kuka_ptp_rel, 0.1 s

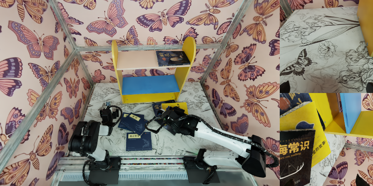R joints 54 69 53 -42 50 -30, 265 -159 202, 81 -18 -55, 50 -25 83, 72. L joints -3 90 19 47 -12 2, 374 318 79, 90 16 -40, 13 -99 -11, 94. Camera -126 66 883, 64 1 -77, -1 -100 -2

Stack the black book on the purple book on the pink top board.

R: PTP_REL {A1 1.88, A2 1.00, A3 -1.36, A4 -1.76, A5 0.92, A6 5.49}
R: GRIP(72.5)
